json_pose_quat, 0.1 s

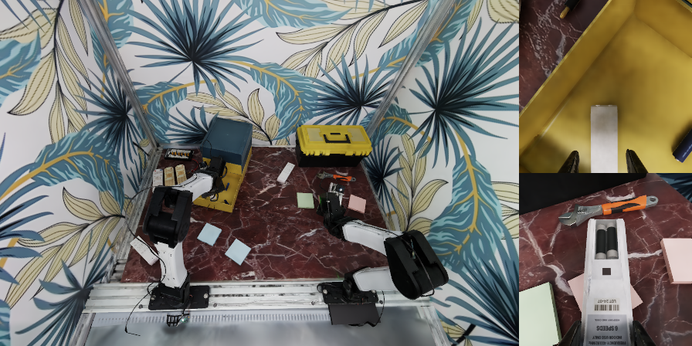R 334 -294 79, 73 -34 -59, -42 -91 1, 40. L 426 237 50, 40 19 -90, 40 -91 -1, 36. Camera -113 76 901, 60 -6 -80, -3 -100 5
{"right": {"position": [0.334, -0.294, 0.079], "rotation": [0.101, 0.872, -0.190, 0.439], "gripper": 0.040}, "left": {"position": [0.426, 0.237, 0.050], "rotation": [0.053, -0.953, -0.200, -0.222], "gripper": 0.036}}

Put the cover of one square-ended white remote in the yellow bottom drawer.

{"right": {"position": [0.334, -0.294, 0.078], "gripper": 0.000}, "left": {"position": [0.422, 0.237, 0.065], "rotation": [0.053, -0.955, -0.199, -0.215]}}
